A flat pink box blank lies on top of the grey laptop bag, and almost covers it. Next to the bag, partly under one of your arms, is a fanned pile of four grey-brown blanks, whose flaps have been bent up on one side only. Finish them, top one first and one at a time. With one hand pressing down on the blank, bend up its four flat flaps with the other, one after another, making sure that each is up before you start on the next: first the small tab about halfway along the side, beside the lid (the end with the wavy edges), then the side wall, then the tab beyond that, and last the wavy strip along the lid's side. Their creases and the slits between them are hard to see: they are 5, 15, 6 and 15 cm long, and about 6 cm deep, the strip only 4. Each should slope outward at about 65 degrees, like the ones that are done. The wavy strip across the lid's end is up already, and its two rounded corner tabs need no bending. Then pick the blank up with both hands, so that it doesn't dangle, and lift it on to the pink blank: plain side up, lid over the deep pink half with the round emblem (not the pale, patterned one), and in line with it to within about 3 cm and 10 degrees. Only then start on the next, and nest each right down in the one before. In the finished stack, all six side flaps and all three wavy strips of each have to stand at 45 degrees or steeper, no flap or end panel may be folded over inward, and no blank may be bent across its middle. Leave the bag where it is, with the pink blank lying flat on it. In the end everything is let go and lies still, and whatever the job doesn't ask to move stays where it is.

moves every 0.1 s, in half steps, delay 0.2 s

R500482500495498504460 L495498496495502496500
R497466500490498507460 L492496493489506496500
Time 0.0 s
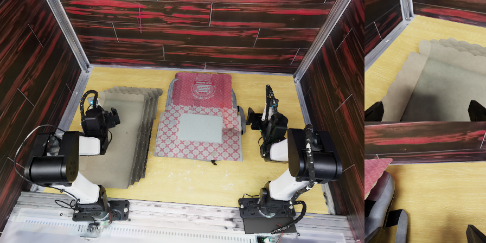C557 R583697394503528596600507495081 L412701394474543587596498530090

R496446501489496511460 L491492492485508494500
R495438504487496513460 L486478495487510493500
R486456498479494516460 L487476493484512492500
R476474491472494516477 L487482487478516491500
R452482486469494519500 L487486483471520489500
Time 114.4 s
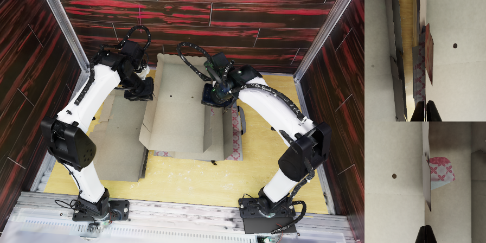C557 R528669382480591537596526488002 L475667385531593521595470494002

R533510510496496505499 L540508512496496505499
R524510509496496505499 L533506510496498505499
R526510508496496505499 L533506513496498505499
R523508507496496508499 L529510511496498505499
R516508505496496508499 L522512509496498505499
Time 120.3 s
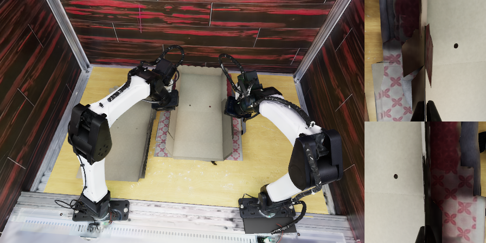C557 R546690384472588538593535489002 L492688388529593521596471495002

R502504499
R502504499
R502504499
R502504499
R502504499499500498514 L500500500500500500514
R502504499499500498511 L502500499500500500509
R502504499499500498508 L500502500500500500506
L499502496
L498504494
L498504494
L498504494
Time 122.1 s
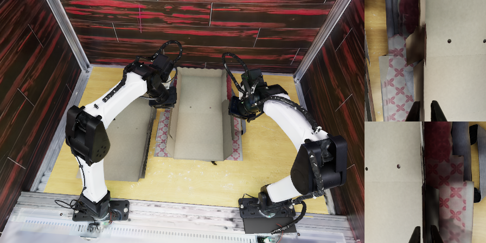C557 R549681380473589537593534488012 L489676387530593522595470495010

R502490493 L493502490495502504500
R500488500 L496502495
R501486504 L497500500
R500486507
R500488507
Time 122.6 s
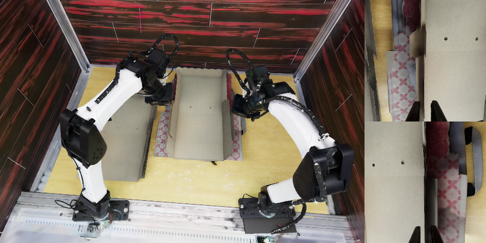C557 R550679378473589536594533488012 L487675384529593521596472495010

R498492504 L501498504
L501498504
hold
hold
L501504502
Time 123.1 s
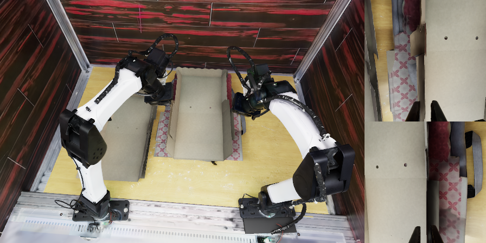C557 R550678378472589537594534489012 L487674385529593521596471494010

L503504500
L501504502
R470500503501500502488 L477510500498500501540
R441500505502500503488 L452516496498500501540
R416500509 L430522493498500501540
R438502515502506503500 L446510491503500500540
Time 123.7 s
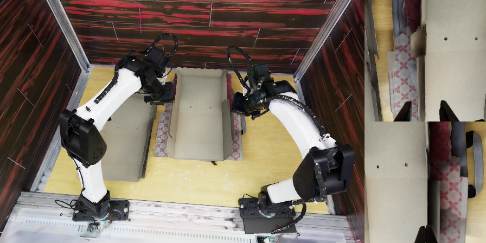C557 R546677378471589536593535491000 L485675385529594521596472495049

R443500521504510502500 L451492492508502497532
R439500522505512504500 L451486495512504496512
R424498523507510502500 L439496489509504496500
R440500521507510502500 L450496493508504497500
R443500524507512502500 L451498495508504497500
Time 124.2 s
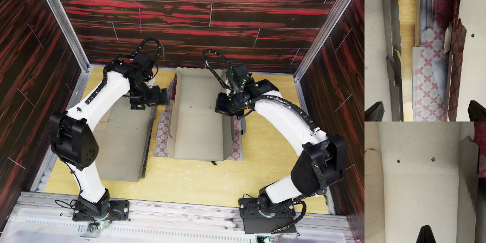C557 R529678378468588535593537494000 L470680384526595519596473498089

R438500525507512502500 L451500495508506497500
R421498525507512502500 L439506489508506497500
R439500519507510502500 L453500491508504497500
R440500521507510502500 L455500494509506498500
R439500522507512502500 L454502495509506498500
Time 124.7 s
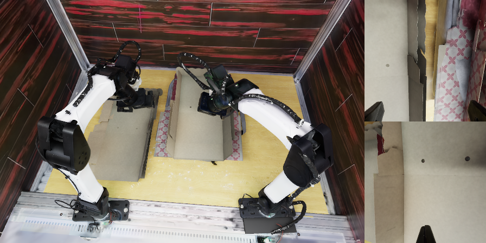C557 R515678379466587536592538494000 L457682384526594520596473499089

R422498527507512502500 L441508492507506500500
R437502520507508502500 L452504494506504498500
R439502519506510501500 L455504494509506498500
R437502520506510501500 L455508497509508498500
R420500524507510502500 L444512495508506497500
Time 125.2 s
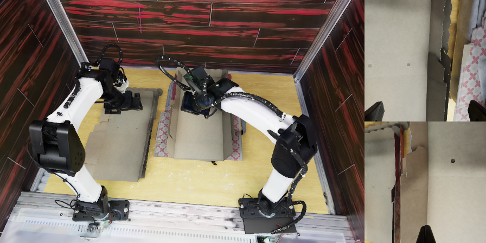C557 R503677381465586538591540493000 L447685384526594521597474499089

R440508513504508502500 L455506497506504498500
R443510514503510500500 L458508497506506498500
R439506519506512501500 L458514497507508500500
R421502522506510501500 L448522497506506498500
R443510511504508499500 L458518497504504499500
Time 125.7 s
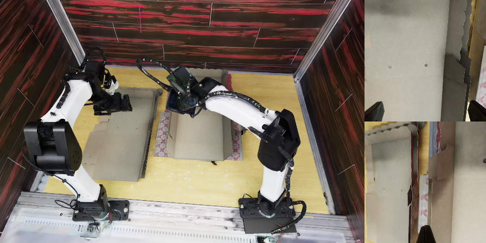C557 R488676383463584540590543493000 L437687384526594522596474497089

R445518507503508498500 L456520501504506499500
R444524510503510498500 L451528502503508498500
R433520514504510499500 L446538501502506496500
R425534504503508498500 L434546503
R429546499502508496500 L436546501502506499500
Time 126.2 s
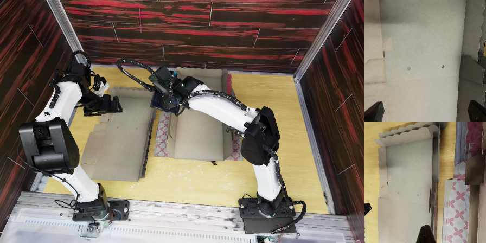C557 R473677384461582542589546494000 L424691385525594524597474498089

R437548500502510496500 L445540504502508499500
R444560495502510496500 L442538504503508498500
R448566492502510496500 L444538505503508498500
R451566492503510498500 L443534508503508498500
R463548501506510501500 L463520511504508499500
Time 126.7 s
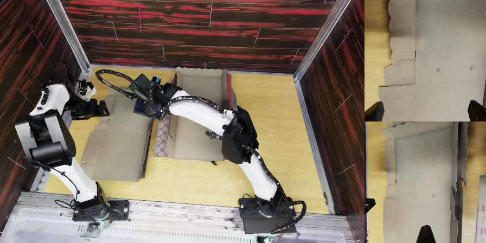C557 R459685382461583541589545494000 L409699385525594523597474498089

R468540504507510502500 L486506511506508498500
R473532508507510502500 L503498508506506498500
R473536508507508502500 L508496507505504496500
R474542502504508499500 L509496506
R477538503504506499500 L509496506
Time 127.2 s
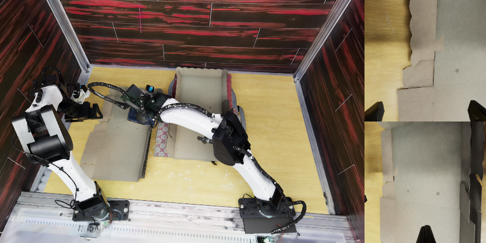C557 R453692380461582542589545493000 L403702386525594523597475497089

R481530505506508501500 L509498506
R484524505506508501500 L506498505
R485522507506508501500 L505498504
R485526507506506498500
R486528505506506498500
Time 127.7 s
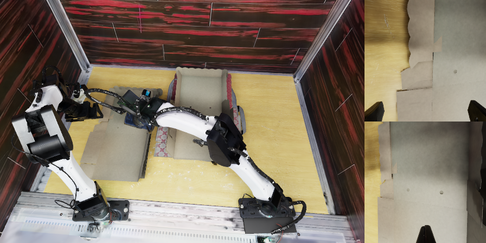C557 R450696378461582542589546493000 L404701386527593524596474496089

R489524506506506498500
R495518506504506499500
R496516508504506499500
R497516510504506499500
R499516508504506499500
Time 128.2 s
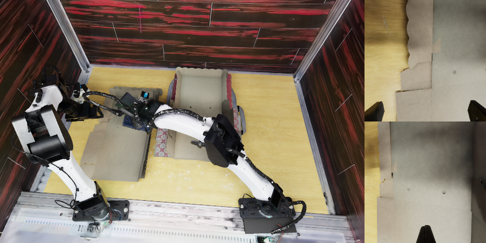C557 R448697378461582542589546493000 L404701387527593524596473496089

R499516508504506499500
R499516506503506498500
R501518502
R502514499
R502506499
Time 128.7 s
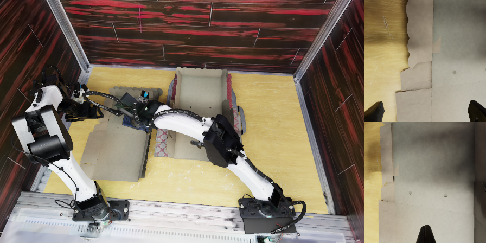C557 R448698379462581545589546492000 L404701387527593524596473496089

hold
hold
hold
R484522505496498501500 L502520496496502505500
R467546510493496500500 L505540494494502509500
R459558512490494500500 L506550491493502510500
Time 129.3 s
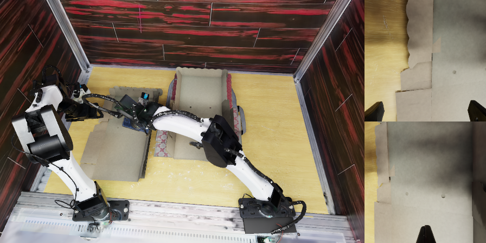C557 R448700379463581545589545491000 L404701387527593525596473495089

R466572506489494499500 L507562487490504513500
R480568500490496497500 L501562489489502516500
R486556501493496500500 L498562491489502516500
R484534502495498504500 L498550491490500513500
R482522503498498507500 L498546494492498509500
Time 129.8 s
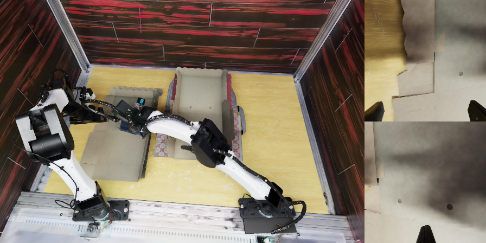C557 R442714381465584542590542491000 L406709386522595521597479493089

R482518503498498507500 L500544493495498506500
R484516502498498507500 L504546492495498504500
R488520501496496505500 L506544491495498504500
R490516500 L504532492495496504500
R493516498 L502528493495496504500
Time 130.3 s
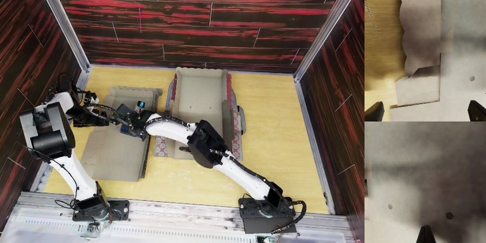C557 R441718382464583542589544491000 L407716385520596520598481492089

R498520497 L501528492495496504500
R501528494 L501530492494498502500
R502530493 L503532490492498503500
R501522494 L503530490492498503500
R499518496 L503524488494498502500
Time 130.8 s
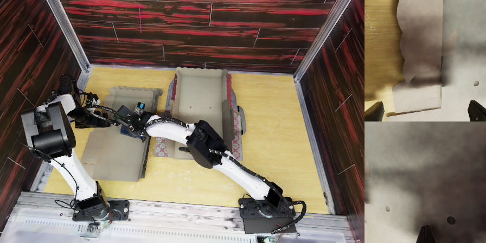C557 R440720382463583542589544491000 L407718386520596521598482492089

R499518496 L502520486494498502500
R499518496 L500518487494498502500
R499518496 L499516488494498502500
R499518496 L500516490494498502500
R499518496 L501516489494498502500
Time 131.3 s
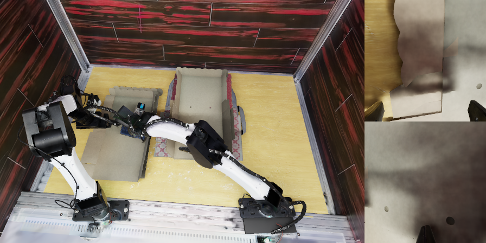C557 R440720382463583542589545491000 L407719386519596521598482492089

R499518496 L501512492
R499518496 L501506494
R499518496 L500504497
R499518496 L500504497
R499518496 L500504497
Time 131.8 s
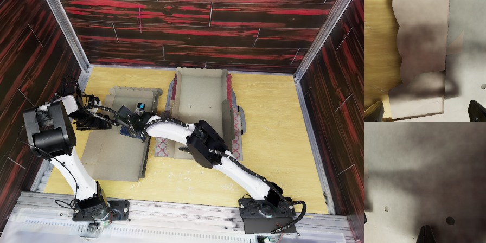C557 R440720382463583542589545491000 L407720385518597519598483493089

R499518496 L500504497
R499518496 L500502497
R499518496 L500504497
R501518494 L500504497
R499518496 L500502497
R499518496
R499518496 L500502497
R499518496 L514504499
R499518496 L529504498
R499518496 L533500497
R499518496 L536494498
R501518494 L538474496500502490500
R501518494 L541454494499504488500
R499518496 L542440496500504487500
